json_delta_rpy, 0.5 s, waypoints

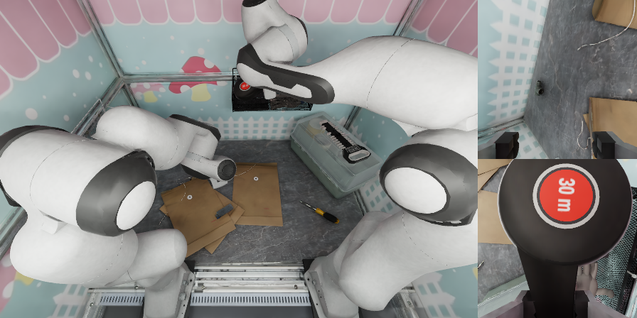R 525 -64 512, 32 -21 -93, 95 10 30, 25. L 417 185 186, 62 39 -68, -62 -29 -73, 58. Camera -127 37 887, 63 0 -78, 0 -100 -1

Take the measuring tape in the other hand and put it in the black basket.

{"right": {"position": {"x": 87.2, "y": -18.5, "z": -15.1}, "rotation": {"roll": -4.9, "pitch": -7.3, "yaw": -7.9}, "grip": 0.00}, "left": {"position": {"x": 41.1, "y": 44.6, "z": -25.0}, "rotation": {"roll": -8.1, "pitch": 14.1, "yaw": -4.5}}}
